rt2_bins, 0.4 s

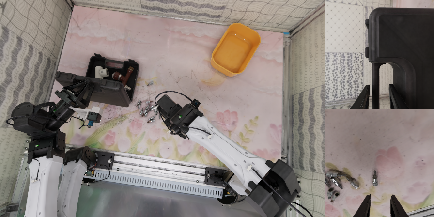R 191 -54 60, -1 -1 -100, -51 -86 1, 27. L 273 282 214, 88 -45 -17, -19 0 -98, 31. Camera 140 3 738, 17 2 -99, 14 -99 0

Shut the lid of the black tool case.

0 128 128 128 128 128 128 179 133 125 128 128 127 129 170
